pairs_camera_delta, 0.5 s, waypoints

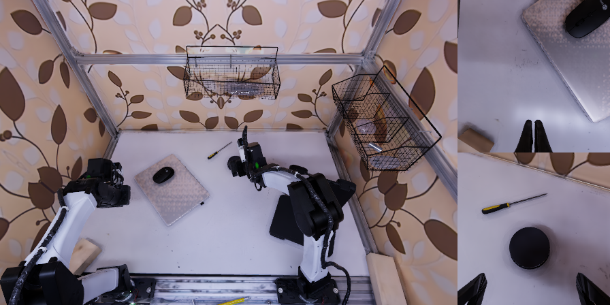R 58 42 1001, -27 -13 95, 93 -29 23, 91. L -383 167 833, -5 29 96, 99 -8 7, 0. Camera 893, -1 -63 -77

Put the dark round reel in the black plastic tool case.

R: position x=+0 y=+0 z=+25 rotation rx=-0.4 ry=-0.6 rz=-0.8 grip=+1 | L: position x=-2 y=-6 z=-11 rotation rx=+1.9 ry=-0.8 rz=-0.1
